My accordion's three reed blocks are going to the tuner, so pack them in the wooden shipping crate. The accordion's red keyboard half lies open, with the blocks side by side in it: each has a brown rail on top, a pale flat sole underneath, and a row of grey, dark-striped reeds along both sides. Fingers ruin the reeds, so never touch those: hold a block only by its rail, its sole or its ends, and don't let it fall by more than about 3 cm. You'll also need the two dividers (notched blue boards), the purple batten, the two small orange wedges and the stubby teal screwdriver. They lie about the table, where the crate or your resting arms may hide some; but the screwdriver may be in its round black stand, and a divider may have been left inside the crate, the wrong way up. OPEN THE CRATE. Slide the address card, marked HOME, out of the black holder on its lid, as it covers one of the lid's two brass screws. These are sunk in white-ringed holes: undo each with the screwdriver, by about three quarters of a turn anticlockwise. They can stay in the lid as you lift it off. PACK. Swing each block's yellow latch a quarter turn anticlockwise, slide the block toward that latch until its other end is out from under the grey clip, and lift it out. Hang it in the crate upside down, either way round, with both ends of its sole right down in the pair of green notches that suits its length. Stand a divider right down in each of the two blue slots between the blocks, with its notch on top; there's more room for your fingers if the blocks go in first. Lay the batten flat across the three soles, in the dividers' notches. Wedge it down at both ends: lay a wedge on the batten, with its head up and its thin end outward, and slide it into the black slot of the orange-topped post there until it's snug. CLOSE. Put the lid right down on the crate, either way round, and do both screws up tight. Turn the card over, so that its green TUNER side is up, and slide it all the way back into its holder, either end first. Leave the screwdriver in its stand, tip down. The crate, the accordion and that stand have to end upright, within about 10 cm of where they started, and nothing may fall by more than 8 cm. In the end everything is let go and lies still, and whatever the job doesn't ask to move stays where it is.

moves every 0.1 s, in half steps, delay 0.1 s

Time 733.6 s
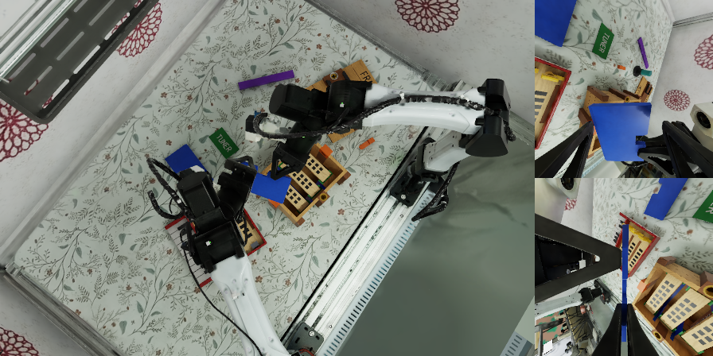C580 R506704284455568442526572564005 L487703285524571567524429567089

R500490500 L449514478485512523500
R506492500510504499495 L441540493480516533500
R511494498515508495495 L438580501472518535500
R513496500516512494495 L451594498468514527500
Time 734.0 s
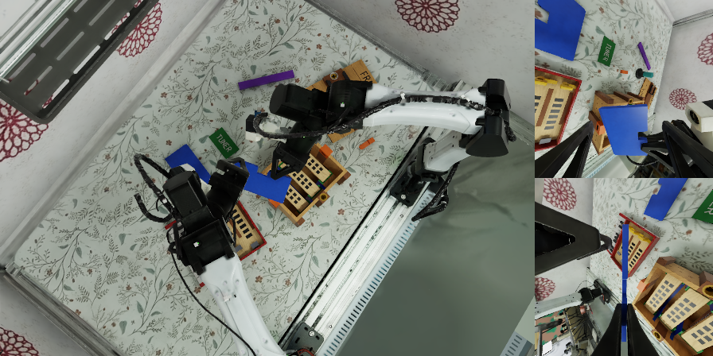C580 R506704284454569443526571565006 L481702285520574564535434566089

R521500497524518488495 L446596496468514530500
R523498496529520488495 L439592497467514536500
R522494495528518489495 L444586496471512533500
R524498503531524487495 L442590497471512533500
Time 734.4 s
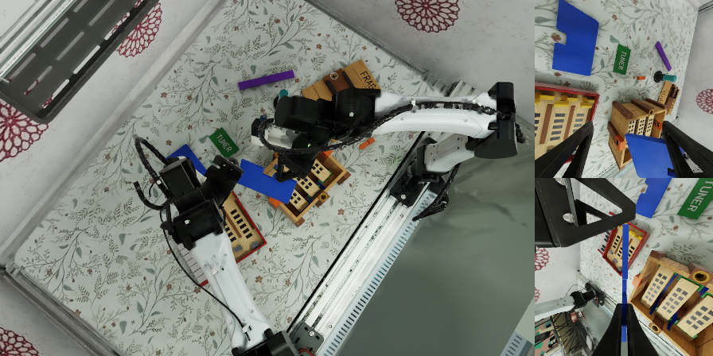C580 R509704282456577454533562571005 L474713287515583554550447569089

R526510512534530481495 L439586497469514534500
R526514515531530481495 L445572500475512532500
R529512512533530480495 L442578500473514533500
R531510518536534480495 L442584497469516534500
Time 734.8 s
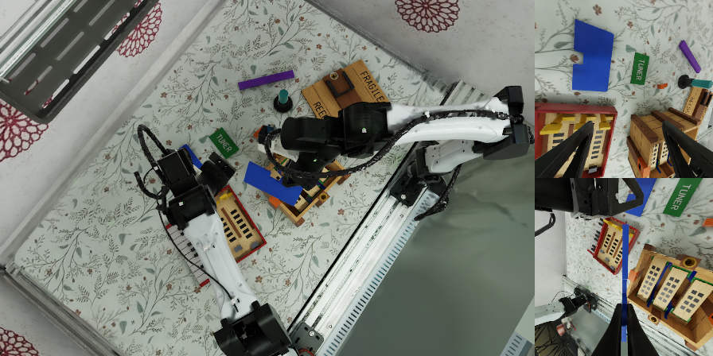C580 R513703280458585468542549576006 L467723289506590544562462569089

R528508518533530483495 L446574499472514532500
R531510518534532481495 L445580497471514533500
R531514521536534480495 L447580493471514533500
R527514519534532481495 L449570496474512531500
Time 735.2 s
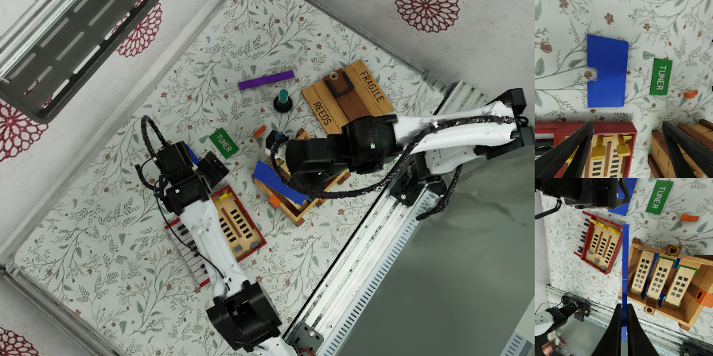C580 R517703279462591484552535578006 L459732291496593535571478567089

R531522518539534477495 L456568495474510528500
R535526523542536475495 L461558494477510525500
R531526524537532479495 L471546493480506520500
R526530528533528483495 L482534489483504514500
